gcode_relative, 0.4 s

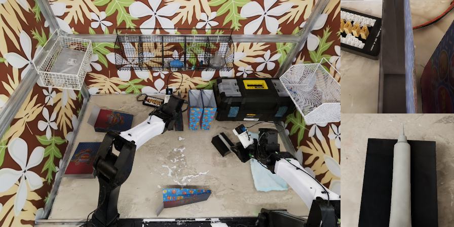R 312 -240 103, 59 36 -72, 51 -86 -1, 37. L 496 64 149, 78 1 -62, 0 -100 -1, 37. Camera -107 68 878, 62 -1 -78, -1 -100 0

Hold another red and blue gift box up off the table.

T1 G91 G1 X0.9 Y-0.1 Z2.0 A0.2 B-0.4 C-0.2 S35.8
T2 G91 G1 X-34.7 Y11.6 Z15.2 A1.0 B1.0 C0.1 S78.4
